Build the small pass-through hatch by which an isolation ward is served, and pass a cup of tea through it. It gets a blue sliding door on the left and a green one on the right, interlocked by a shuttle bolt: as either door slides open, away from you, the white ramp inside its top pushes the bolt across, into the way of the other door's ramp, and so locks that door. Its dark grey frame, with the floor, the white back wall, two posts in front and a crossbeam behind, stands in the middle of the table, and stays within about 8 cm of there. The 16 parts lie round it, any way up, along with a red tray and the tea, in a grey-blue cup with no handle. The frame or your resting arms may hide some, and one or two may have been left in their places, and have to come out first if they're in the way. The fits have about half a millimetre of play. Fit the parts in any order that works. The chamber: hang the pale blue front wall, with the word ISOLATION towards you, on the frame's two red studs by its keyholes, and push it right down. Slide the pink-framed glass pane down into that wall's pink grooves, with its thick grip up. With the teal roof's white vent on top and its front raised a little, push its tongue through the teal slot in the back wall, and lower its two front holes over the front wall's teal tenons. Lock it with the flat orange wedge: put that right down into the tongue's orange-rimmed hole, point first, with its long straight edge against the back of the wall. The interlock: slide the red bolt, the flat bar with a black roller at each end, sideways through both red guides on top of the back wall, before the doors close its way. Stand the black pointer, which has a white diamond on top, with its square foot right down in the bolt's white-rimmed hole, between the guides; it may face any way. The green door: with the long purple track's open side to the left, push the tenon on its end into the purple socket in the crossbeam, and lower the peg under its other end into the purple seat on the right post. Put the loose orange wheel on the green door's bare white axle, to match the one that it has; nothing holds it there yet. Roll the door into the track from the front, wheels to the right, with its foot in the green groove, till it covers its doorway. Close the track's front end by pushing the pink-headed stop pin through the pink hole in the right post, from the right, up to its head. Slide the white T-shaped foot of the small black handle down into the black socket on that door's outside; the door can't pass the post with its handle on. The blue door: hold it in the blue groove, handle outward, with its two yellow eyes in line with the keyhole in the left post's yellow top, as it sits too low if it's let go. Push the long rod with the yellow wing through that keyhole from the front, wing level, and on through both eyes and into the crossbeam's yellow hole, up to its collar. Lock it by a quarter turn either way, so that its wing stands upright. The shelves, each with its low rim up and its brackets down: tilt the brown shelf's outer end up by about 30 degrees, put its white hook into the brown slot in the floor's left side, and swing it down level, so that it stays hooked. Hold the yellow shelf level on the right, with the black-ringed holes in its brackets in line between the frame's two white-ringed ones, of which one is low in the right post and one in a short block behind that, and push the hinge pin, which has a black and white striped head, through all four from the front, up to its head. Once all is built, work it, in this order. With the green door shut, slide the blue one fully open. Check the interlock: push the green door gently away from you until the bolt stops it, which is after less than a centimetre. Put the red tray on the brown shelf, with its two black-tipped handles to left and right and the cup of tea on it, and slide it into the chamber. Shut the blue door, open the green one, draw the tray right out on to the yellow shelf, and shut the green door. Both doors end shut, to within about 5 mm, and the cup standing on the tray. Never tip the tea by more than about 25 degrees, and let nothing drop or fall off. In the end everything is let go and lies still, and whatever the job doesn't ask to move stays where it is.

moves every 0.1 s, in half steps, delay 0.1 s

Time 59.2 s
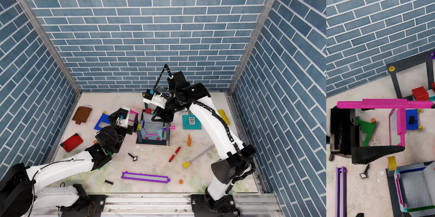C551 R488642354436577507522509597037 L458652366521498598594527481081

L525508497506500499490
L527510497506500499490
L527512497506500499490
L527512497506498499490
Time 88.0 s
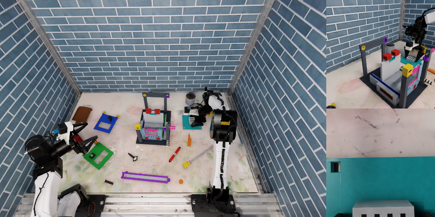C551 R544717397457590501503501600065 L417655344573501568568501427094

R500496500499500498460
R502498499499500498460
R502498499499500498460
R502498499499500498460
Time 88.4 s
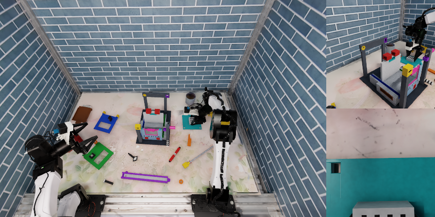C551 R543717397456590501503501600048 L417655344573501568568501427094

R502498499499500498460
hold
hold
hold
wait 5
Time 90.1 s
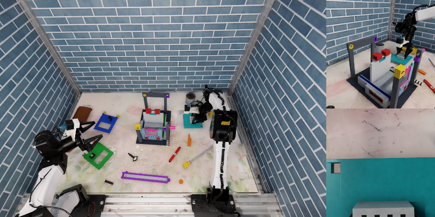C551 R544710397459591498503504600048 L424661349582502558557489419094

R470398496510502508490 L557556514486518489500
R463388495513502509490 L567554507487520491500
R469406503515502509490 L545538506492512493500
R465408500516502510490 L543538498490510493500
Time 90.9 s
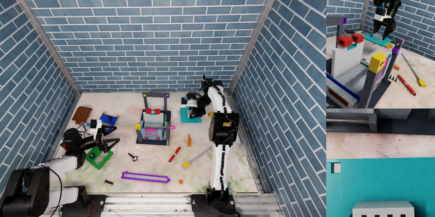C551 R536689392460591501504500600048 L443677350592503538537469413094

R455406494516504517490 L521518488497504497500
R450400486516504517490 L524522485497504497500
R456414489516502517490 L519526485492504497500
R453414484515502518490 L508524490493500499500
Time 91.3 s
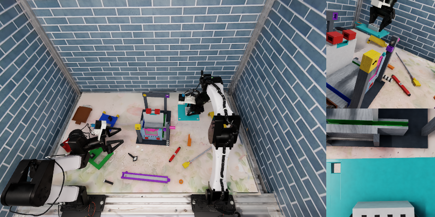C551 R531678390458591505505497600048 L446678350593501536534468412094

R452418480512504517490 L501514493
R445414476512504517490 L501514493
R453428484512502517490 L501514493
R453426478512504517490 L502514490
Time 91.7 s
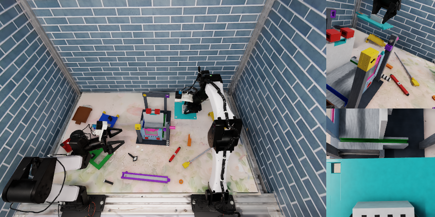C551 R525668385456590508507495600048 L446678349593501536535468412094

R451426474512504517490 L501514493
R443420466512506517490 L502510495
R454436475509504516490 L499504498
R448444468507504515490
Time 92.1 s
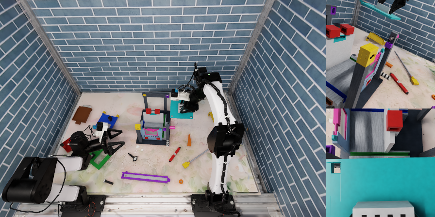C551 R519659379455589511509493599048 L446680349593502537535467412094

R447452465505506515490
R441448457504506514490
R453452473510504513490
R451456474510506513490
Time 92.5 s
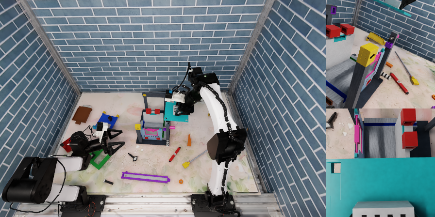C551 R511654370453588509510496599048 L446680349593502537535467412094

R448470467507508510490
R440476459506510508490
R430482457508508507490
R431488459508508507490
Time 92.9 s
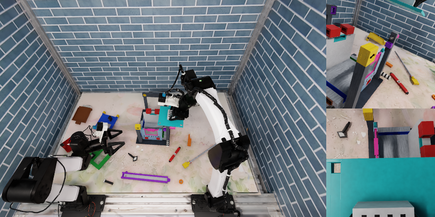C551 R504653360455589506512499599048 L446680349593502537535467412094

R432498467508510507490
R452496491509510509490
R451506494510508508490
R448512491511506510490
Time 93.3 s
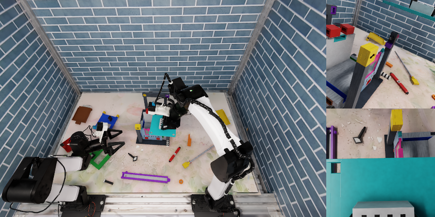C551 R497656352457590504514502599048 L446680349593502537535467412094

R440524479510506508490
R447508489512502512490
R449508494515504513490
R447516495515502513490
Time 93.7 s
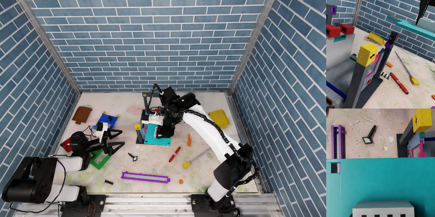C551 R491662344460592502514504599048 L446680349593502537535467412094

R443530482512502512490
R448516491513500514490
R450518496513500514490
R448522497514498516490
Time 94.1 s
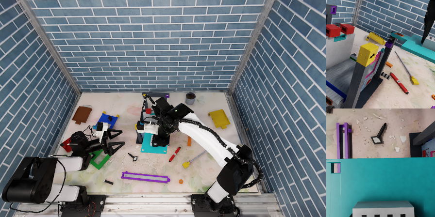C551 R487670337463593500513505599048 L446680349593502537535467413094

R448528493514498516490
R448526493512496517490
R451518504513496518490
R457512522515498519490
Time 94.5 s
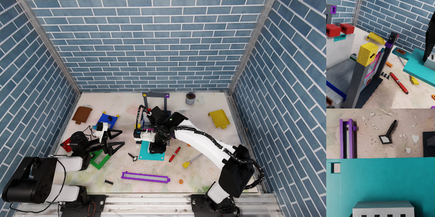C551 R484678332465594498511506599048 L446680349593502537535466413094

R459510530515496519490
R465502540513498518490
R467498543513498518490
R470500544512496517490
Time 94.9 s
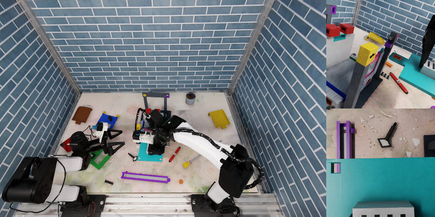C551 R482680333463593500511504599048 L446680349593502536535466413094

R472500545509496516490
R471500544508496514490
R471496544509494516490
R469490543510494517490
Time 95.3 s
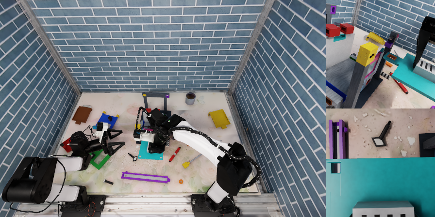C551 R483683336465594500512504599048 L446680349593502536535467412094

R468484545510494517490
R466482546511494519490
R465484544511494519490
R469486538510494517490
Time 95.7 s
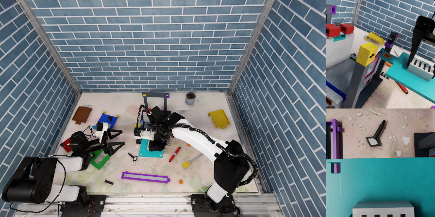C551 R483683339465593501512504599048 L446680349593502536535467412094

R467486533510494517490
R466484531510494517490
R467484528508494518490
R467482528508494518490
